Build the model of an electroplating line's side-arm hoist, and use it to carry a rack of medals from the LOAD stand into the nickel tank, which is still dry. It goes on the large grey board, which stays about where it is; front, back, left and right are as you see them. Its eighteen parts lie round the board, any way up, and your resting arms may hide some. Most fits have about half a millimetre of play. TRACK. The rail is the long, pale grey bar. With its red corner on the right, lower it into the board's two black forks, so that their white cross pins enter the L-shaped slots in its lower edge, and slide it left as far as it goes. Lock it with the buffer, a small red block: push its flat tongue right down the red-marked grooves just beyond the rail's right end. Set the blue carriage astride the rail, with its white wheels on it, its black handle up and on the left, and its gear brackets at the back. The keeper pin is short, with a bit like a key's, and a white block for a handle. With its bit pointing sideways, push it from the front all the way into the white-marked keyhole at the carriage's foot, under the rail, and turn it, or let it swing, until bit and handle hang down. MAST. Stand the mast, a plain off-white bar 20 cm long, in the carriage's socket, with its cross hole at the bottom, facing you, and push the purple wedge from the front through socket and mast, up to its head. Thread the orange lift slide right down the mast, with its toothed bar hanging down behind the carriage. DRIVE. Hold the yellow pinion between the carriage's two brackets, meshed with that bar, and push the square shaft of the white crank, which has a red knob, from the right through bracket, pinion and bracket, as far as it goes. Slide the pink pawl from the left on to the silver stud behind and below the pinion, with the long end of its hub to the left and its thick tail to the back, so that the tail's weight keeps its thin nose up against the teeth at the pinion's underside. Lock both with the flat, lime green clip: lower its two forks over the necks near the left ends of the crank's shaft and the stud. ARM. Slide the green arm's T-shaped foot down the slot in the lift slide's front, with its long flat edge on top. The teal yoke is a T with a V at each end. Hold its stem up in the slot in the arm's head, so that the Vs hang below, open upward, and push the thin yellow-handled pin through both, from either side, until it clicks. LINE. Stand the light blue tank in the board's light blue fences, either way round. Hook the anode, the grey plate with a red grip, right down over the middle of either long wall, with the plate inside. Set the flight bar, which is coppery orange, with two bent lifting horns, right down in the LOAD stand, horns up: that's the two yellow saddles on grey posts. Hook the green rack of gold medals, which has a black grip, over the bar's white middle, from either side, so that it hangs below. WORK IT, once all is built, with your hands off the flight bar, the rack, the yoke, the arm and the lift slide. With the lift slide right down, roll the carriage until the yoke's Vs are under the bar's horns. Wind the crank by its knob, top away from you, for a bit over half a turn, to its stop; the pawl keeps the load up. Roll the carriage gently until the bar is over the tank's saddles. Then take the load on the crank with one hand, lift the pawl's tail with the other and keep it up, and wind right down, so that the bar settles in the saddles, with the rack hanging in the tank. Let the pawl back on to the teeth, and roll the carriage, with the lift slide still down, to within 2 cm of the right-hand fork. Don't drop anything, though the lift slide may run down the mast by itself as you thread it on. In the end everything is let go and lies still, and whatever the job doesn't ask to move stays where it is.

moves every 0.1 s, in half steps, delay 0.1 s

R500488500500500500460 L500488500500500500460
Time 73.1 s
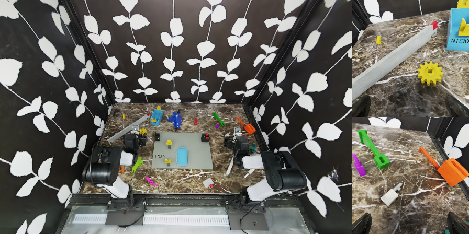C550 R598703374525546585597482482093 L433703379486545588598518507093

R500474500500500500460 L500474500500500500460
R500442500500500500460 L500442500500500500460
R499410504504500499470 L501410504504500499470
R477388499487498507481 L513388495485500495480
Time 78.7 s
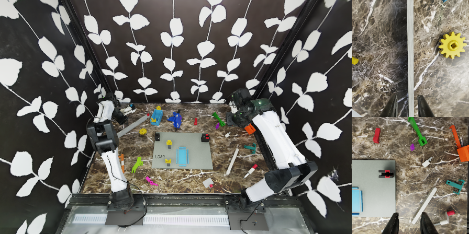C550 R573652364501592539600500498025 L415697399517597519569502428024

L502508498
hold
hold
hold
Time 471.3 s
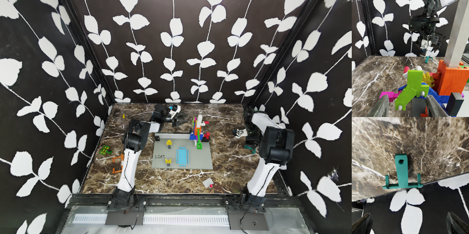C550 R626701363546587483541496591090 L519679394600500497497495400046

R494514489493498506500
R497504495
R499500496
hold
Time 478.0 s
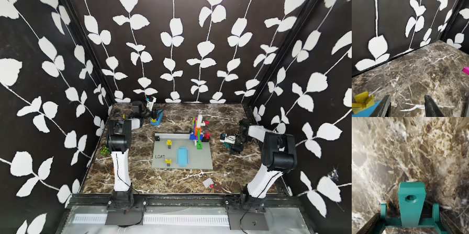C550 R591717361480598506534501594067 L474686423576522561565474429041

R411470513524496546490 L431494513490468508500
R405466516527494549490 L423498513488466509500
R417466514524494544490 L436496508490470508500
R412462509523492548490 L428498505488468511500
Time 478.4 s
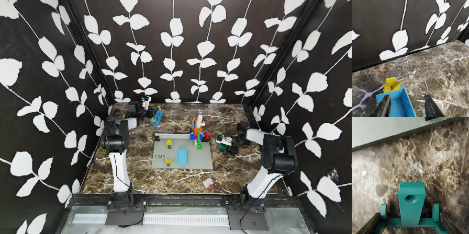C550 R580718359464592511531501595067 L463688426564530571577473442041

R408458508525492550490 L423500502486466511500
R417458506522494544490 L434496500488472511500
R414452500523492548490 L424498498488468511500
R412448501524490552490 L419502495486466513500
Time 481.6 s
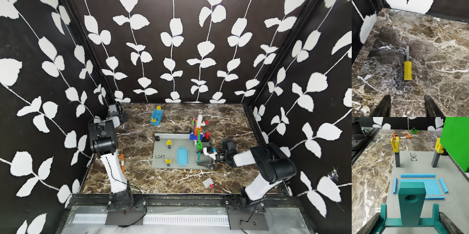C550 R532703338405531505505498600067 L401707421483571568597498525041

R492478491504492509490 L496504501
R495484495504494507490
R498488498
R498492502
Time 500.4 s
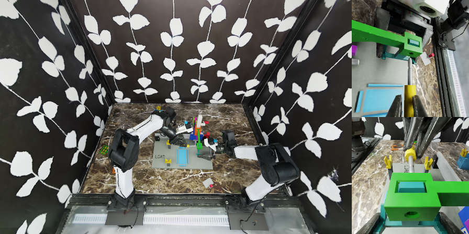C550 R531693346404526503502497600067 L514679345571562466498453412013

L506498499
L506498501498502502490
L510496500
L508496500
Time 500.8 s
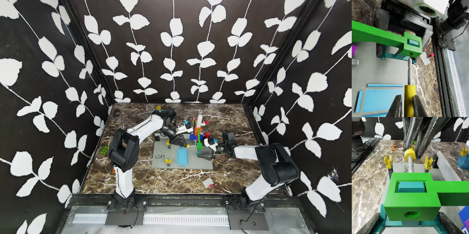C550 R531693346404526502502498600067 L514679345571562466498453412013

L507498503
L505500503
L505500505
L505500505
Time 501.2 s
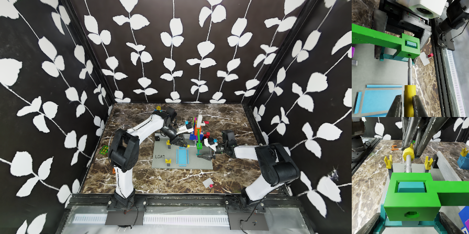C550 R531693346404526502502498600067 L515679345571562466498453412013

L505502503
L502504502
hold
hold
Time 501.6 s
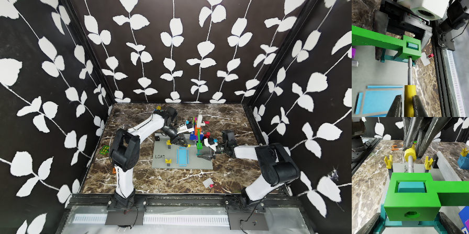C550 R531693346404526502502498600067 L515679345570562465498453412013

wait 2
L502500500
L504500499
L508500500
L508500500
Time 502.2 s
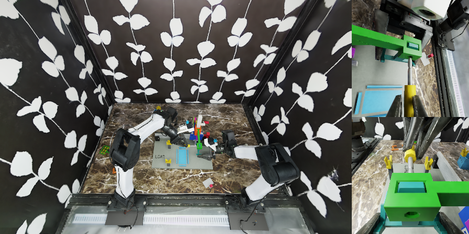C550 R531693346404526502502498600067 L515679345570562465498452412013

L509500502
L509500504
L511500504
L513500503
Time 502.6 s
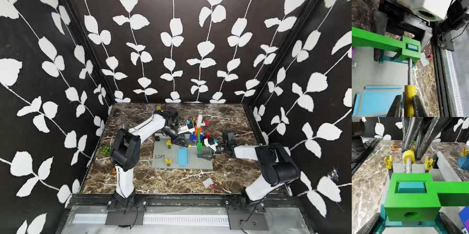C550 R531693346403526502502498600067 L516679345570562465499452412013

L511500504
L509500502
L507500503
L505500503
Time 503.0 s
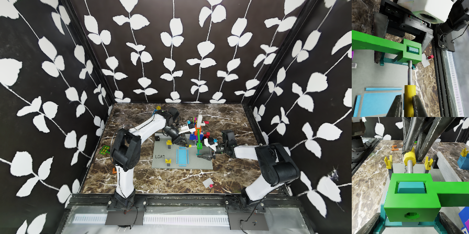C550 R531693346403526502502498600067 L517679345570563465499452412013

L505500503
L504500501
L504498501
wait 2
L506498501
L512498499
L516498501
L518498500
L518498500
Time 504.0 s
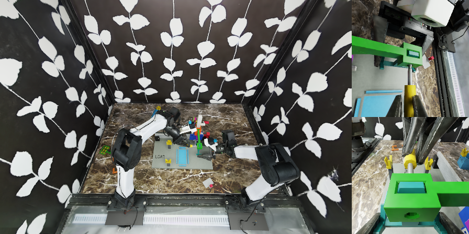C550 R531693346403526502502498600067 L519679345570563465498452412013

L520500500
L518500500
L518500498
L518500498
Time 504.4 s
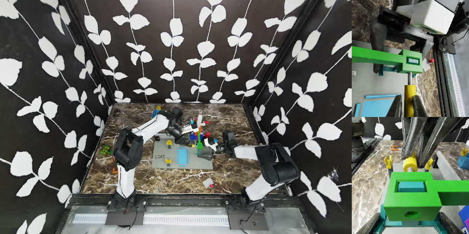C550 R531693346403526502502498600067 L522679345570562465498453412013

L518500500
L520498500
L520498500
L518494500501502496490
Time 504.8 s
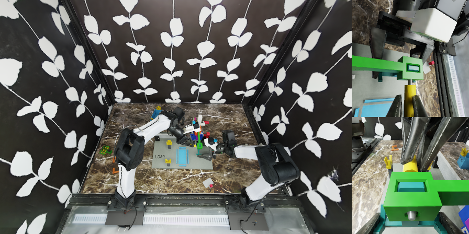C550 R531693346403526502502498600067 L524679345570562465498453412013

L518490500503502493490
L514490499503502493490
L510492500503502493490
L510492500503502493490
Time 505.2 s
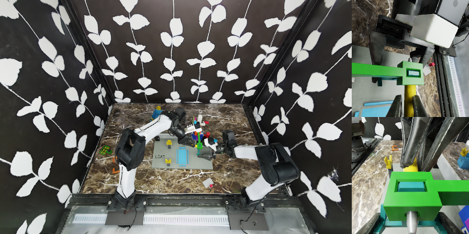C550 R531693346403526503502498600067 L525679345570562465498453412013

L510492500503502493490
L510492500503502493490
L510492500503502493490
L510492500503502493490
L510492500503502493490
L510492500503502493490
L510492498501502496490
L508492498501502496490
L508492498
L508492498
L508492498
L508492498
L508492498
L508492498
L508492498
L508492498
L504494499
L502496500500500498490
R498500500500500500521 L498498500500500500490
R498500500500500500521 L494500501498498502490
R506498501500500500519 L492500500498498502524
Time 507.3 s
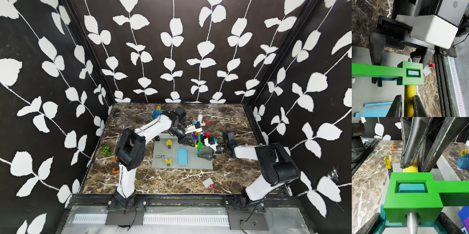C550 R531693346403526502501498600077 L526679345570562465498453412013

R519498504 L485502499497498505524
R529496504 L478498503497498505519
R533492503 L461498508494496511500
R537488500 L446494516495494513500
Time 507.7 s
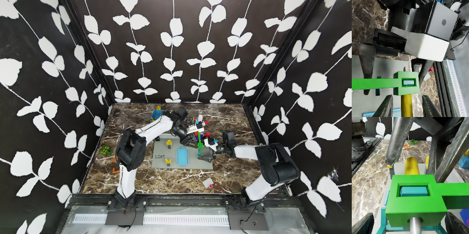C550 R532693345404526502501498600087 L529677345573559465494455411035

R534486495 L442494515493494516500
R527486492 L439504513492492518500
R523486491 L441506509490492519500
R521486491 L442508504490494519500
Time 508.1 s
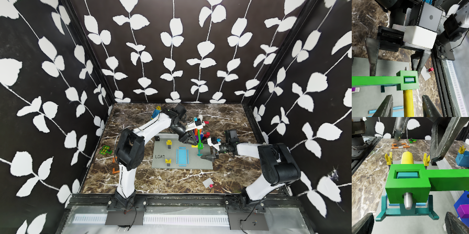C550 R536692346404527502502498600087 L527673347574558466493457410035

R522484495 L444506506492494518500
R522484495 L442504508492494518500
R522484495 L442506506490494519500
R521486493 L442506506490494519500
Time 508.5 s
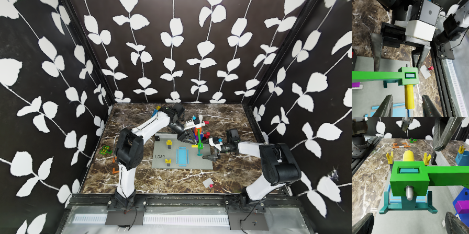C550 R538692346404527502501498600087 L525671348574558466492458410035

R517488494 L447512503488494519500
R511488494 L453518500488494519500
R509490494 L456520497488494519500
R507490496 L457522499488494519500
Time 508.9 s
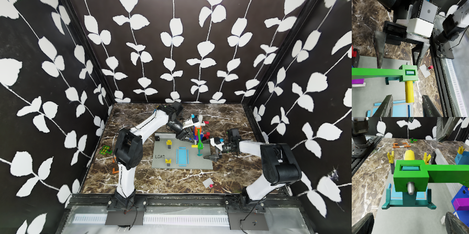C550 R539691345404527502501497600087 L524670349574558467492458410035

R508488498 L457522499488494519500
R506490499 L457522499488494519500
R504490499 L463522498490494519500
R502494500 L472520496491496516500
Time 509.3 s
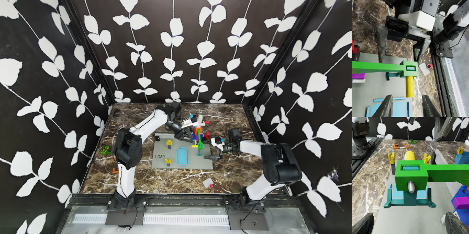C550 R540691345404526502501498600087 L521670349573559467494456410035

L482516492493498514500
L488512492494500510500
L493506495
hold
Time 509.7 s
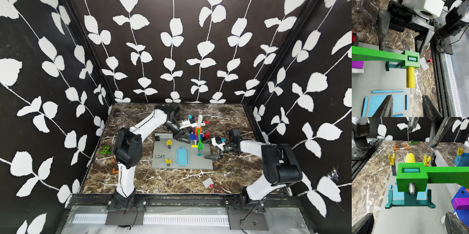C550 R540690345403526502501498600087 L519672349570563465498453412035

hold
L500496502
L500496502
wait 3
L493492508502498500540
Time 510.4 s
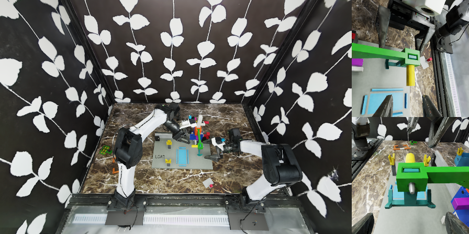C550 R540690345403526502501498600087 L518673349569563465499452412035

L485488516500498500540
L468486533501492506525
L455492549499486515505
L445506557497480523500
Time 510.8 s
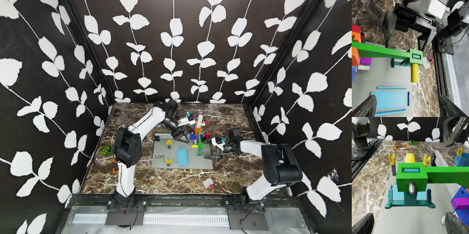C550 R540690345403526502501498600087 L516670353570564468501454411078

L441518560496476529500
L452522543494478528500
L452528545492474530500
L450530552493470532500
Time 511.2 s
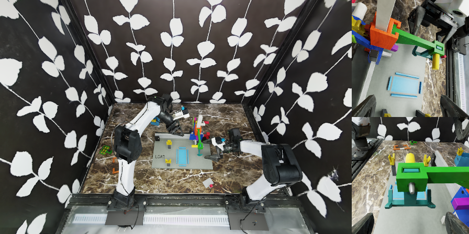C550 R540690345403526502501498600087 L508670363566571477515457411079

L458528544494474528500
L451532549494470530500
L448532552495466532500
L458526544495470526500
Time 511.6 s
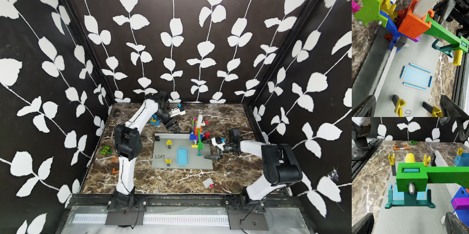C550 R540690345403526502501498600087 L501673371559579485532459414079

L451528549498466527500
L448530554498464529500
L459526548499470523500
L452528553499466525500
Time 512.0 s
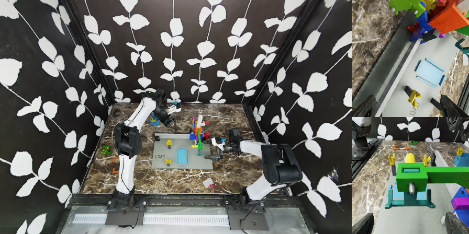C550 R540690345403526502501498600087 L494676379551586493549464420079

L447530557499462525500
L457524548500468520500
L450526552503464522500
L444526555503460524500
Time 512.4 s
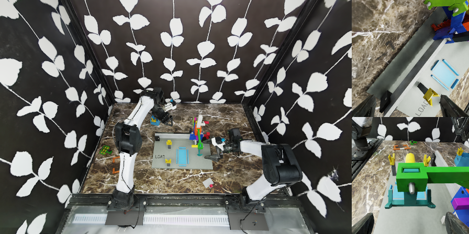C550 R540690345403526502501498600087 L487679386542591500563470429079

L457520548504466520500
L451524556507462521500
L443526559507458521500
L454522553506466517500
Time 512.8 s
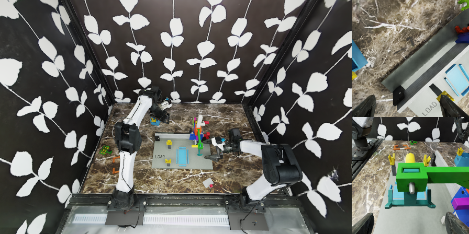C550 R540690345403526502501498600087 L480682392533594507576478439079

L447526558508462519500
L441530560509460521500
L452526551508466517500
L449530556510464516500
